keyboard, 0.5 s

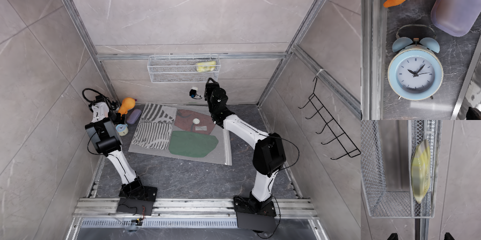R 156 508 664, -2 -9 100, -2 -100 -9, 42. L -430 765 581, -2 97 24, 100 0 8, 91. Camera 884, -1 78 62, 100 1 0

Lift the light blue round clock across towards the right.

R> x1 L> f1 s1
